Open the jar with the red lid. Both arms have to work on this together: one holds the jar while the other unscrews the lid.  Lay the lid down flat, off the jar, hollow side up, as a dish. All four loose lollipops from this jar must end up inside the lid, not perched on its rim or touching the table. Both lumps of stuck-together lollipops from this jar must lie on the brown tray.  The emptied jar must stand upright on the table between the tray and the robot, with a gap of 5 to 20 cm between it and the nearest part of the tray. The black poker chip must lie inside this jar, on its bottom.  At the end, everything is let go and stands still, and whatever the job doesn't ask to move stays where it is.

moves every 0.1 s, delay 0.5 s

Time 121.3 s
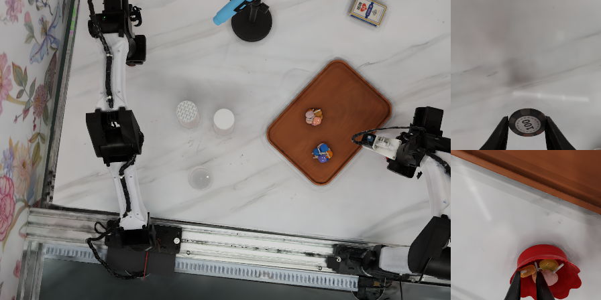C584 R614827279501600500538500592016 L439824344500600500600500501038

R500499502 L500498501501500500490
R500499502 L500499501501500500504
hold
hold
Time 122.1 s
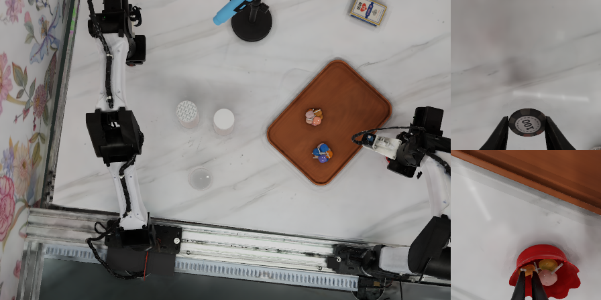C584 R614827279501600500538500592007 L439823344500600500600500501038

R500490500
R500480500
R496470498500500501540
R490465494500500502540
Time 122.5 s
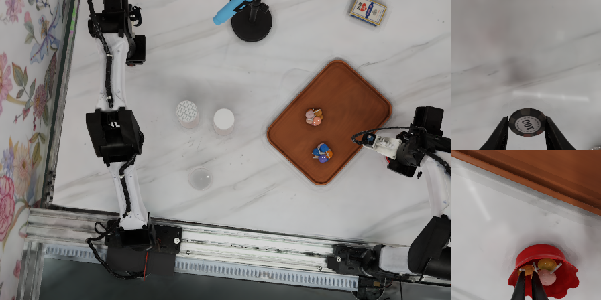C584 R614827280501600500538500592007 L439823344500600500600500501038

R478472490501502506540 L500502498499500500490
R467481488502503510540 L500502498499500500504
R456490488502503514539 L500502498
R450496488503504516519 L500502498
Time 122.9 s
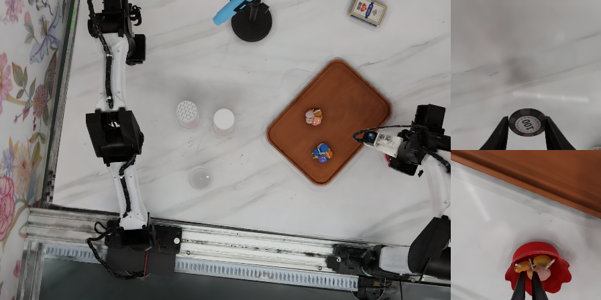C584 R615824281501600502538498592016 L439823344500600501600500501038

R448500487503505517505 L500502499499500500490
R463501490502505513500 L500502499
R464499495504506513500 L500502499500500500504
R461499498505507514500 L500502500
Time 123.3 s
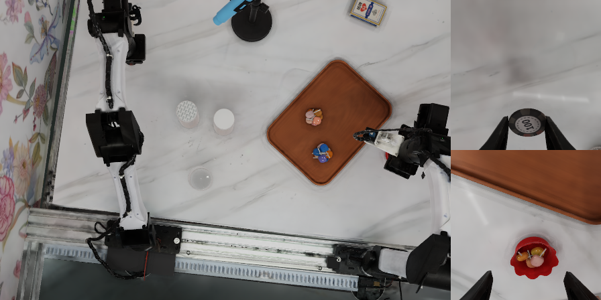C584 R610815282496600507538495592082 L439823344500600501600500501038

R452499496506506516500 L500502500
R461499497505505513500 L500502500
R462497499506506514500
R460498500506507515500
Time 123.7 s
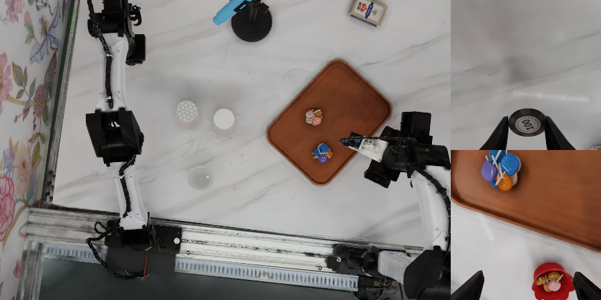C584 R596815279483598510540498592093 L439823344500600500600500501038

R453498498507506517500
R463497500506506514500
R463496502506506515500
R460496503507506515500
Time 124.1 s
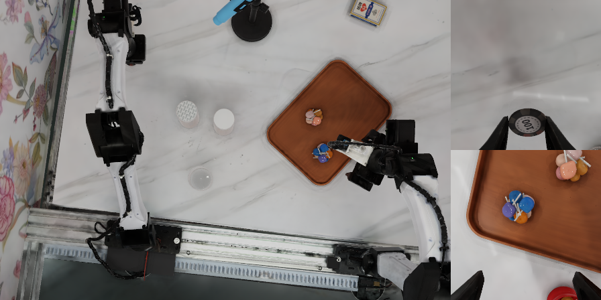C584 R584814278471595515543498590093 L439823344500600500600500501038

R453497500507505517500 L500498500500500500490
R463496501506504514500 L500498500500500500504
R463494503507505515500
R460493503508504515500
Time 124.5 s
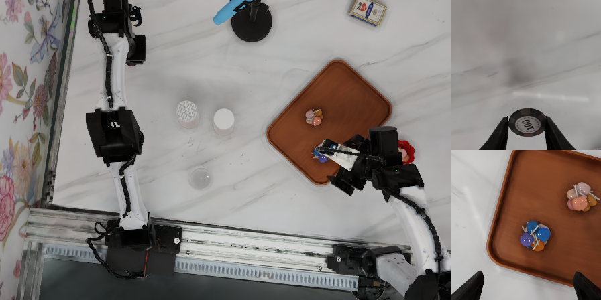C584 R572814277461590521546500589093 L439824344500600500600500501038

R454494499508503516500 L500498500500500500490
R452493499508502517500
R453492501509502518500 L500499500500500500504
R456492502509501517500
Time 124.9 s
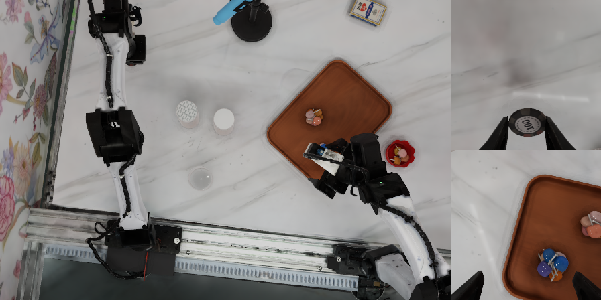C584 R560814275451583525548501588093 L439824344500600500600500501038

R456493500509500516500
R455494499509499516500
R457495498509499515500
R457495498509499515500
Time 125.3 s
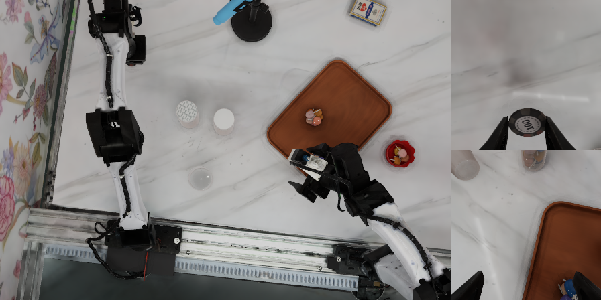C584 R547815272441575528547503588093 L439824344500600500600500501038

R456493499510498515500
R459492499510499515500
R459491498510498516500
R460489498510499516500
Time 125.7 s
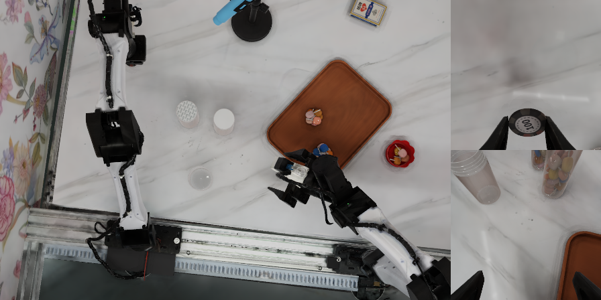C584 R533815269430566529542505591093 L439824344500600500600500501038

R462489498509499515500
R473487501508500513500 L500500500500500500490
R477484503508501512500 L500500500500500500504
R478483504508501512500
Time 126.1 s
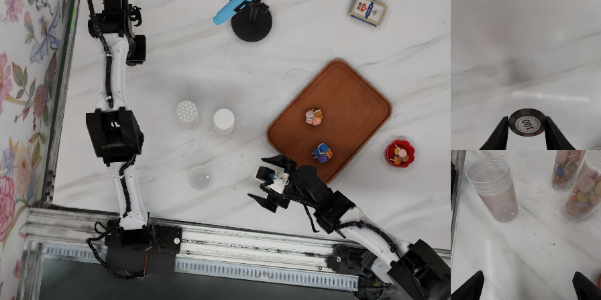C584 R519817265422557527535504594093 L439824344500600500600500501038

R477485502507501511500
R478486502506500510500 L500500500500500500490
R481485503506501510500
R487484505505502509500 L500500500500500500504
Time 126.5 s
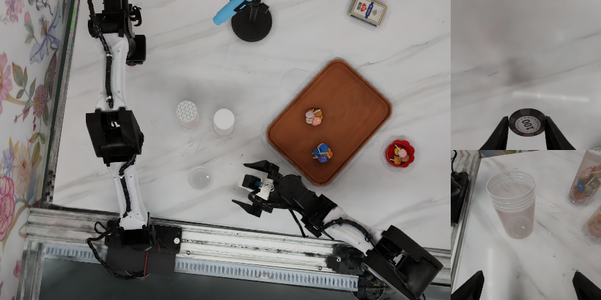C584 R510819262416549525530503595093 L439824344500600500600500501038

R489486504505502508500
R489487504504502508500
R487489503504501507500
R487490502504501507500
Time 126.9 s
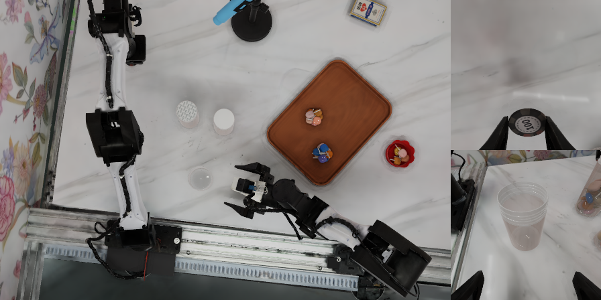C584 R504819261413544523527502596093 L439824344500600500600500501038

R488489503504502507500
R491488503504502507500
R494488504503503506500 L500500500500500500490
R496488505503503506500 L500500500500500500504
